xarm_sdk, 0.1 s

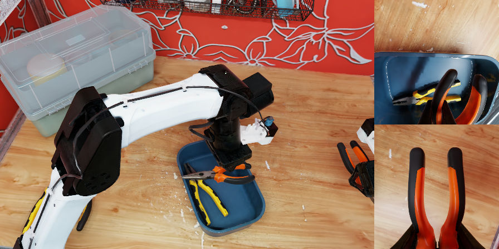R 260 -346 138, 39 12 -91, 32 -95 1, 46. L 271 -55 113, -4 -17 -98, -87 -47 12, 13. Camera -109 1 724, 62 7 -78, 13 -99 1
right.set_servo_cartesian([260.0, -346.4, 137.7, 179.7, -23.9, 18.7])
right.set_gripper_position(408)
left.set_servo_cartesian([270.8, -55.3, 113.4, 173.1, -7.5, -60.6])
left.set_gripper_position(114)

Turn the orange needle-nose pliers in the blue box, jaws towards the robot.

right.set_servo_cartesian([260.0, -346.2, 137.6, 179.7, -23.9, 18.7])
right.set_gripper_position(19)
left.set_servo_cartesian([274.8, -51.6, 125.4, 174.4, -9.1, -44.4])
left.set_gripper_position(0)
